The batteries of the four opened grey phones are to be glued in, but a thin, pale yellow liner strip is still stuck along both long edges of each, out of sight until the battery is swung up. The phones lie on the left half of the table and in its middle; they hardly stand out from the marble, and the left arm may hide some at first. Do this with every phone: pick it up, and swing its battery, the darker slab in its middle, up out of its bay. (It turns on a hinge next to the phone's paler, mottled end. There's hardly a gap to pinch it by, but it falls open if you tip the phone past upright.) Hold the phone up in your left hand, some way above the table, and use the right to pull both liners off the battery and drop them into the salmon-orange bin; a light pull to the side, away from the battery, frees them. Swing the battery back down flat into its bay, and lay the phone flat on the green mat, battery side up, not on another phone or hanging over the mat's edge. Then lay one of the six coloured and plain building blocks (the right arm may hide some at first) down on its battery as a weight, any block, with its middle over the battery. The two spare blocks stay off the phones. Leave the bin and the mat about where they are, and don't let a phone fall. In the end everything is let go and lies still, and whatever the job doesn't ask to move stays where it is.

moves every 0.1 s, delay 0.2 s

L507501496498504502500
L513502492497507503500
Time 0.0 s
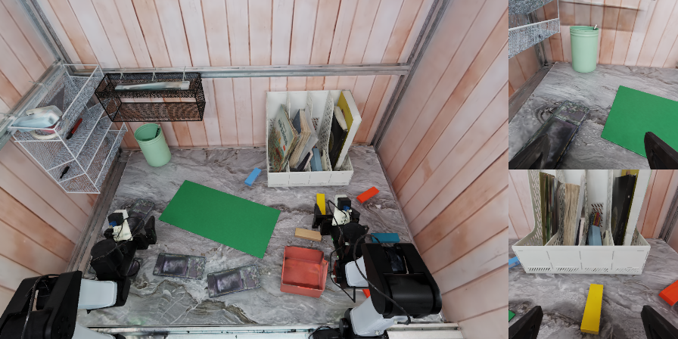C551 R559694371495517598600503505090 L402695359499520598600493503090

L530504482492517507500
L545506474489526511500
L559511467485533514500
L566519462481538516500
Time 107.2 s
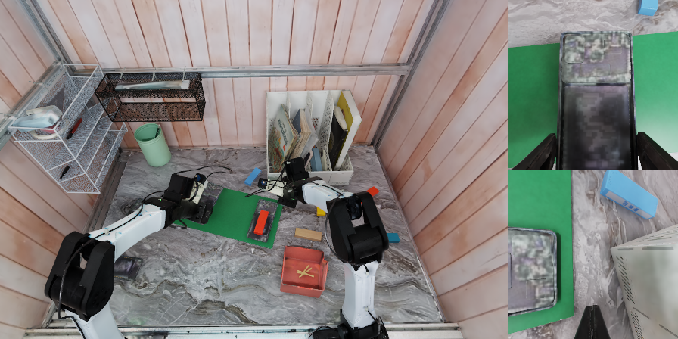C551 R519714395471583547527460588000 L449706375520583552593500464075

R499499502
R499498502
hold
hold
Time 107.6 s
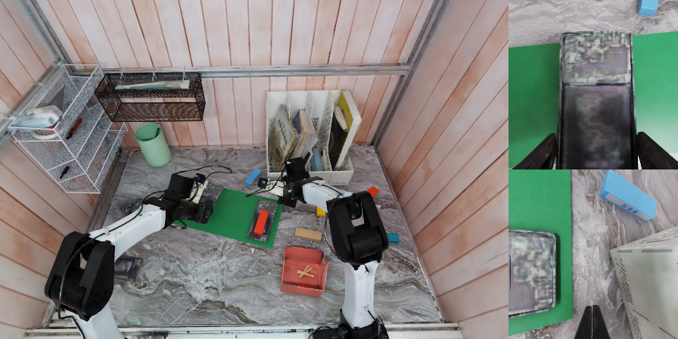C551 R519714395470583548527459587000 L449706375520583552593500464075

hold
R500506500
R499510499
R499512499
R500514497
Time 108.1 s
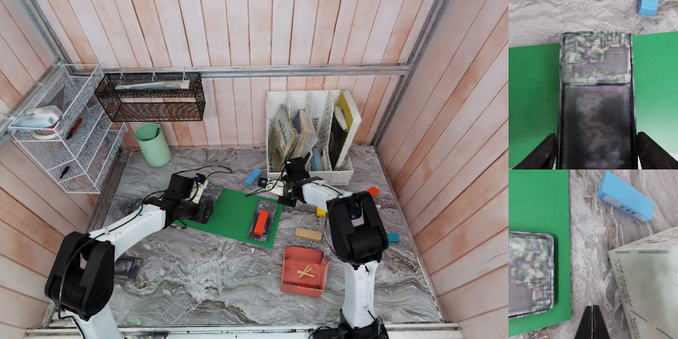C551 R519714396470582549527458587000 L449706375520583552593500464075

R500516495
R500517493
R501516492
R501517492
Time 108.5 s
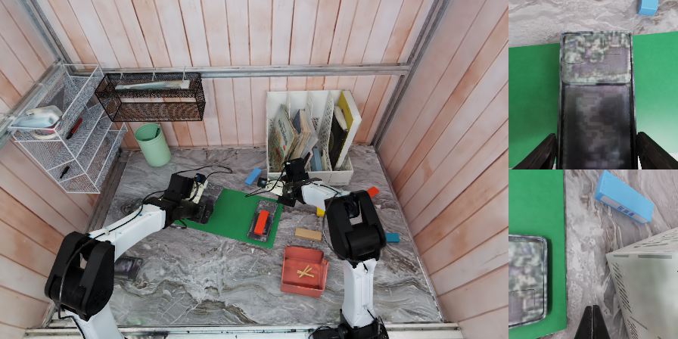C551 R518716397469581550527457586000 L449706375520583552593500464075

R501516493
R501516492
R501514491497500499500
R501511491497500499500
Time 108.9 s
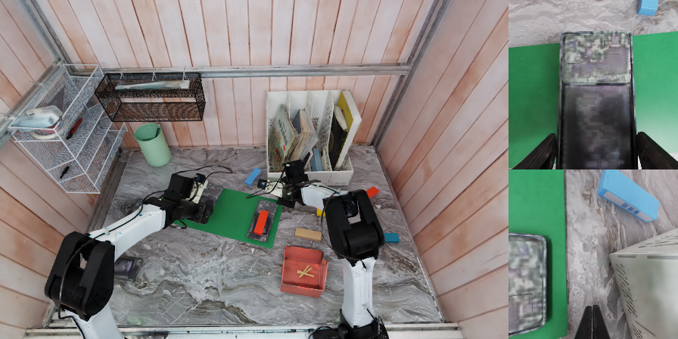C551 R518718397469581550527457586000 L449706375520583552593500464075

R501510492
R501510492
R501510492
R501509492
R501506494
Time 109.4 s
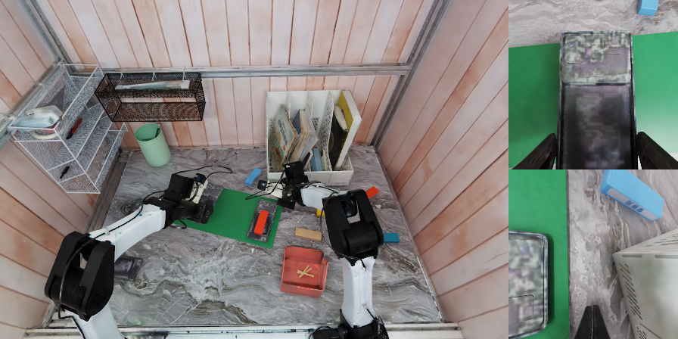C551 R518720397469582549527458587000 L449706375520583552593500464075

R501502497
hold
hold
hold
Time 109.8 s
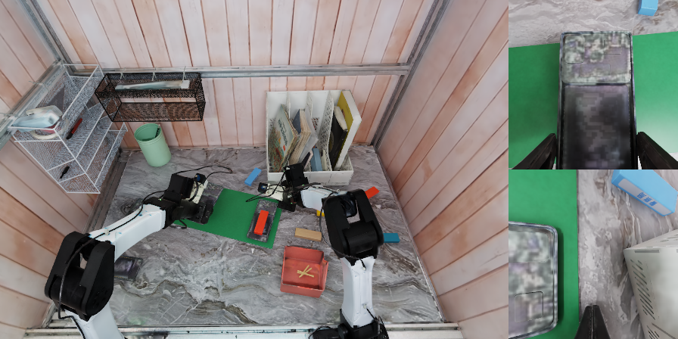C551 R519721395470583548527459587000 L449706375520583552593500464075

R501501500
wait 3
R500507500
R500509500
R500510500
R501510499
R501512497
R501513495
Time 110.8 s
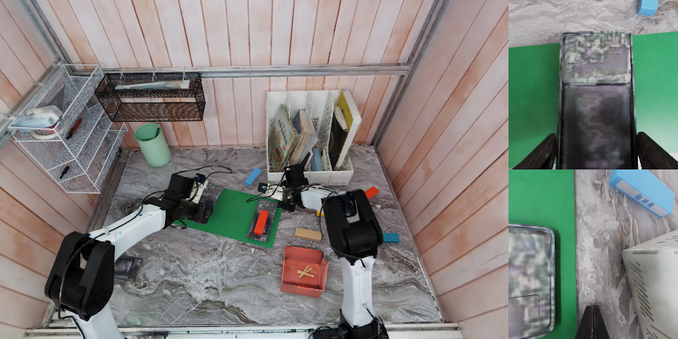C551 R519721396469581550527458586000 L449706375520583552593500464075

R500513491
R499514488497501498500
R498513484496501498500
R497513479495501498500
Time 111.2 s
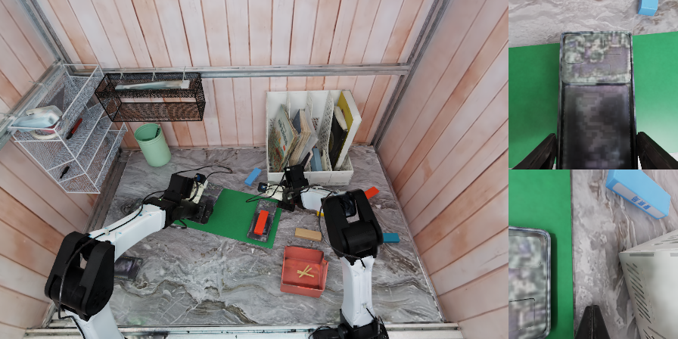C551 R518721397469580551528456585000 L449706375520583552593500464075

R495512474494501498500
R492512470493500498500
R490512467492499498500
R490512466492499498500
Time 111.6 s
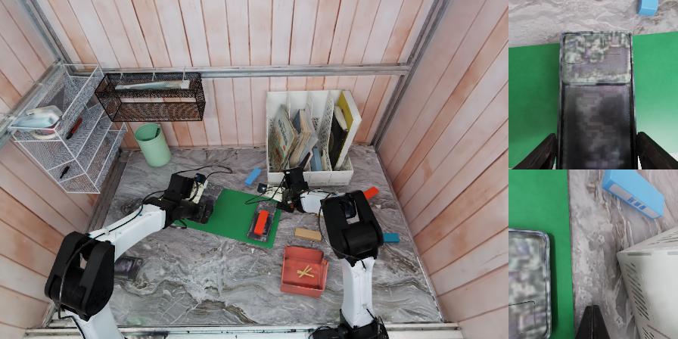C551 R518721396470578555529453583000 L449706375520583552593500464075

R493512470492499498500
R494511470491499498500
R494512470491498499500
R493513469490498499500
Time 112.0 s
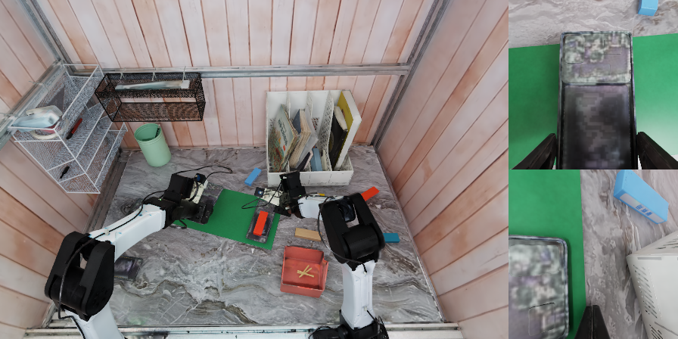C551 R516721393471577556529451582000 L449706375520583552593500464075

R492513468490498499500
R492513468490498499500
R493513470490497499500
R494513471489497499500
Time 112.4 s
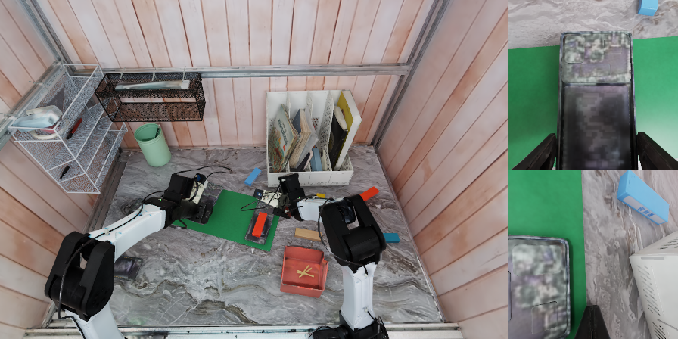C551 R515721391471577557530451582000 L449706375520583552593500464075

R494513472489497499500
R494513473489497499500
R494514473489497499500
R495513473489497499500
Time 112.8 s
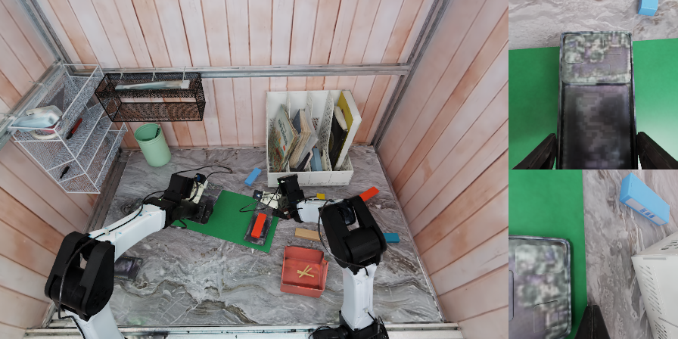C551 R515721390471577557530451582000 L449706375520583552593500464075

R495513473490497498500
R500500500500500500500
R500500500
hold
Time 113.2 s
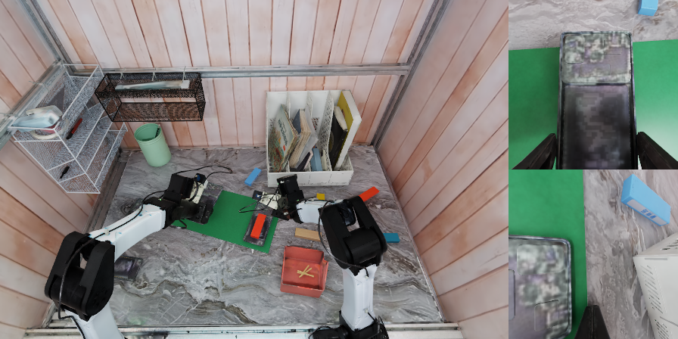C551 R514721389471577557530451582000 L449706375520583552593500464075

R501502500
R501502500
R501502500
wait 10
R502496503 L506501499
R502490505 L512502497
R501475504 L526503494500498500490
R499460502 L539505491
R503446496499499500500 L547505489501496500490
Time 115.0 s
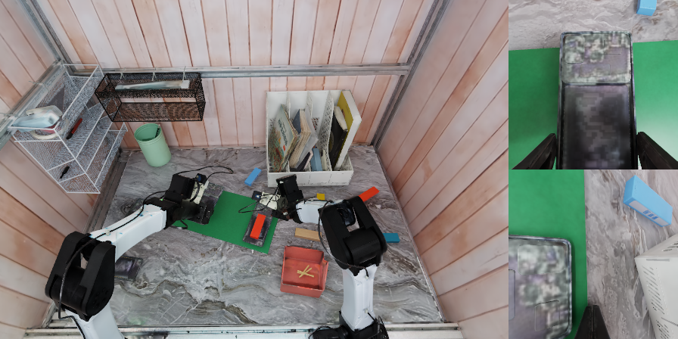C551 R514720389472578555530452583000 L452706374519583552593501464075

R506432492499499501500 L548503491501495499490
R517437483495498501540 L540500495502493499490
R528451475489498500540 L532499498502492499490
R538473463482497498540 L520499499502492500490
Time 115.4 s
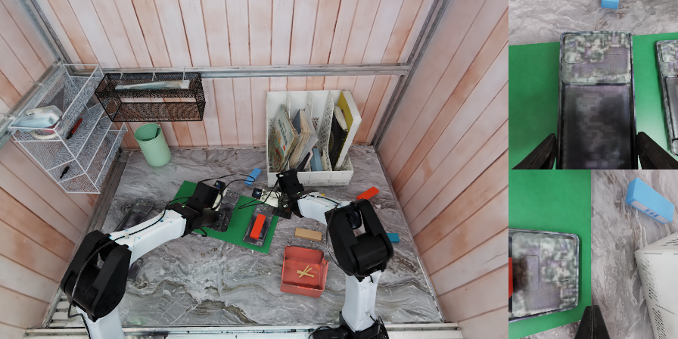C551 R515710385472583549529459586013 L469709368520584551593500463075

R541485455478495496517 L512500500501493500490
R539487451478494496510 L502500502501494501490
R538483452479493497500 L498499503501496501490
R533479458482493498500 L497499502500497502490
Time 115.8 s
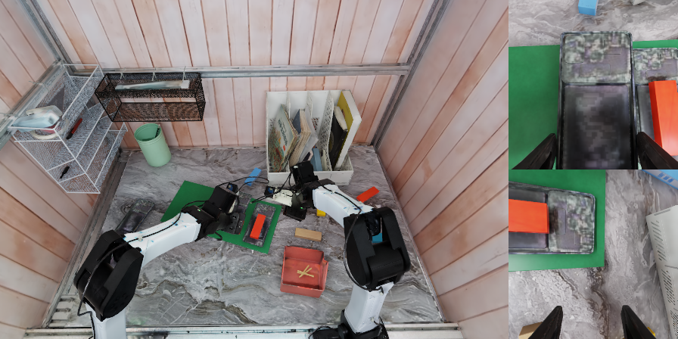C551 R529710372475593527529481594054 L476709367519583553594499467075

R529478464485493499500 L497499502
R520479473490493500500 L497499502
R513480480494494501500 L497500501
R506480489499495501500 L497501500
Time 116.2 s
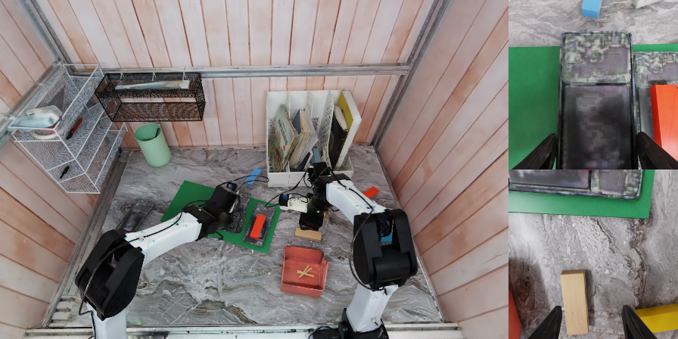C551 R539709361477597505526501596054 L476709368518582553595500468075

R502480497503496501500 L498502499
R500480503505496501500 L498501499
R499480505506497502500
R499480506507497502500
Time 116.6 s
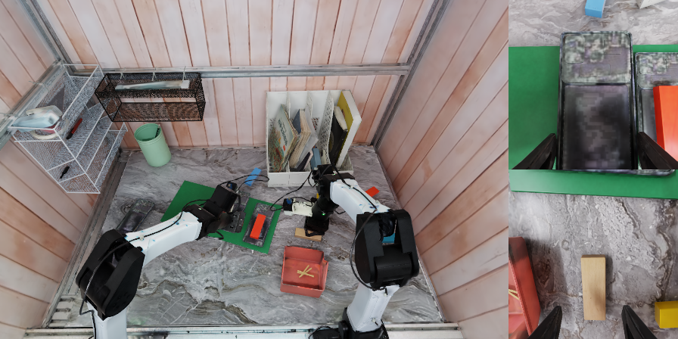C551 R541709357477597499524507597054 L475709368516583553595501469075

R499480507507497502500
R500482506506498501500
R500488505504499501500
R501496501
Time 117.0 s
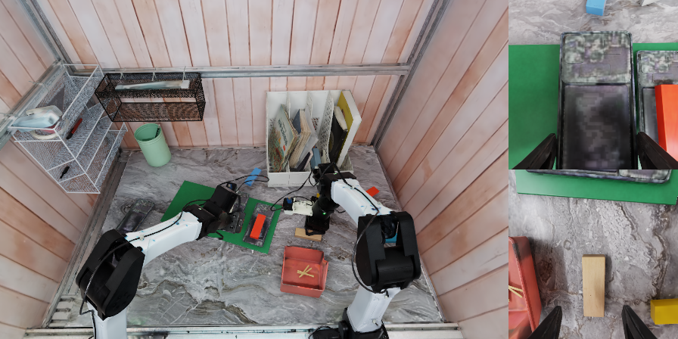C551 R540705358476597502522503597054 L475709368516583553595501469075

hold
R500502499
R500502499
R500502500
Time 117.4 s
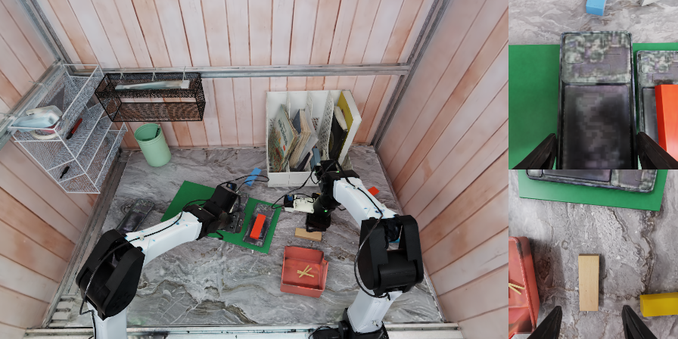C551 R541704358475597504522502598054 L475709368516583553595501469075

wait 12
R500507499 L501505500499500500490
R501513498 L502511500497500500490
R502525496 L502517500496500501490
R503532494 L503521499494500501490
R503533496 L502521497494500501490
R503528500 L502517497495500501490
R502521503 L501514496496500500490
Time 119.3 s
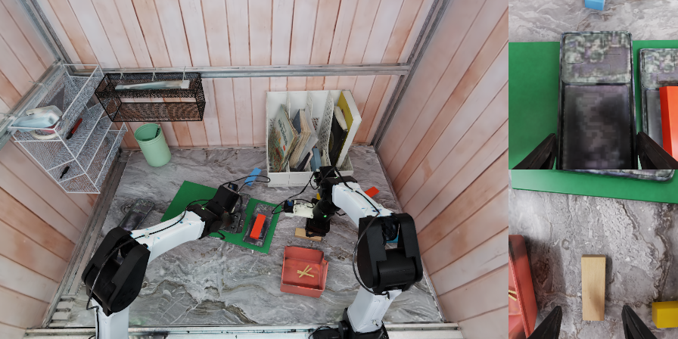C551 R541712356476597501522504597054 L476713369515585551595501470075

R502517503 L501512496497500500490
R501515502 L500511496497500500490
R501513501 L500511496
R501513500 L500513497
